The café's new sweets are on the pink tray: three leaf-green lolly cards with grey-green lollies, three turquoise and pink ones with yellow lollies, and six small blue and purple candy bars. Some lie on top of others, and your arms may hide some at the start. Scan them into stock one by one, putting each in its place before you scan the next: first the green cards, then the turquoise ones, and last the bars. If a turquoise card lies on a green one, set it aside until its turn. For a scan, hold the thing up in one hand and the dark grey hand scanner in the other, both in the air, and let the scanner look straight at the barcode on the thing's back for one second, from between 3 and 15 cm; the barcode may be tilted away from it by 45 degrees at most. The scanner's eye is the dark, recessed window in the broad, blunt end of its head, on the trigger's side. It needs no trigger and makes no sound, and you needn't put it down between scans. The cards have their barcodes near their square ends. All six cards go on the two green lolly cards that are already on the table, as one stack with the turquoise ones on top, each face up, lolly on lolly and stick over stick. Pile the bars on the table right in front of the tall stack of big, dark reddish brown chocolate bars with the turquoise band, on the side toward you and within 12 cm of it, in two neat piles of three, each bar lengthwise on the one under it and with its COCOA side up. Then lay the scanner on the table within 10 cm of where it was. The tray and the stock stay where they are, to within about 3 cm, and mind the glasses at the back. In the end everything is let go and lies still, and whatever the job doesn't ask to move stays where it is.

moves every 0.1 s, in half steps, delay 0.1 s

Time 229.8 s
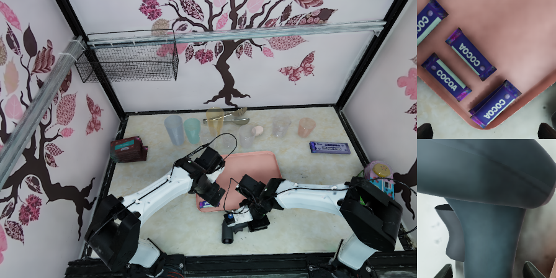C552 R526717315473596490472502596060 L491698339515597519579500439090

R500500500500502500460
R500500500500502500460
R501500502500502500467
R503500501500502500467
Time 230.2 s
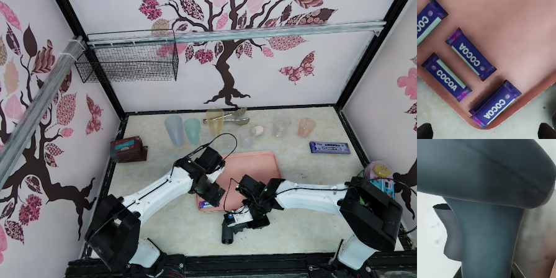C552 R526717315473596490472502596033 L491698339515597519579500439090

R500500500500502500467
R500484500 L499502496501508497500
R500468500 L498502494502516493500
R501448504498506501490 L495504493503528486500
R502430506497508503490 L494506490507538480500
R496428519495520508490 L494508485509546475460
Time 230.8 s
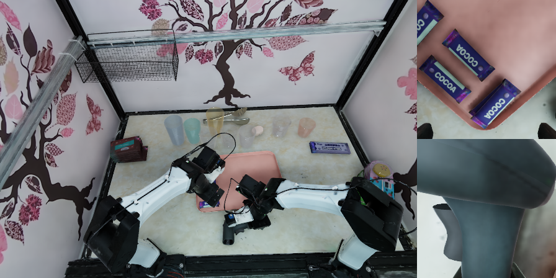C552 R527715314475596489472504596033 L490698338520596517574497433090

R494434528492530514490 L501506485513552473460
R495450532486540514490 L506504487514556471468
R493460531482544515490 L508502488518556469489
R489462532481546518490 L510502487520556469495
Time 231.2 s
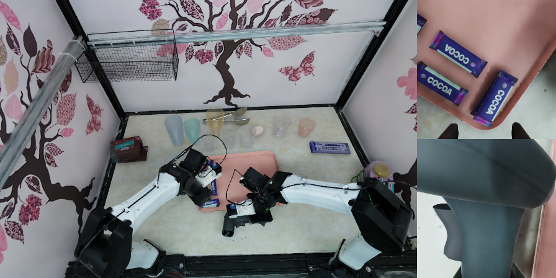C552 R529711318471595489489508599033 L488699337535593515558491419040

R485462534482548520490 L511500485522556468500
R484462536481548522490 L512498487521548470500
R480462538482548524490 L513496489518540476500
R480464538480548525490 L513496490516530481500
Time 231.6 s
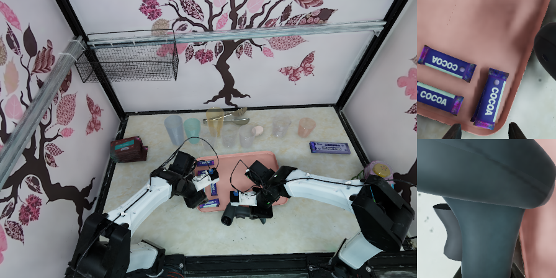C552 R530710323465593488514518597033 L487700335548587513539492408040

R480466538480548525490 L513496490513524484500
R482468537479546523490 L509498490513522484500
R482470537477546524490 L506500489511522483500
R484472536475546523490 L505502490512522482500
